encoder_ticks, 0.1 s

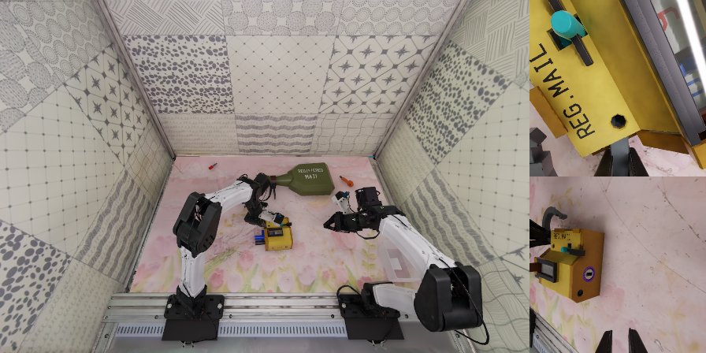R joints 6 71 47 -45 -35 6, 249 -184 126, 24 60 -76, 17 -80 -58, 14. L joints -32 114 83 -57 13 82, 299 75 47, -10 -22 -97, -92 40 1, 12. Camera -128 62 882, 63 0 -77, 0 -100 0
2111,2858,2585,1539,1651,2118,14,1687,3342,2989,1401,2195,2977,12

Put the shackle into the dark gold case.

2111,2858,2585,1539,1651,2118,13,1687,3339,2984,1404,2195,2977,28
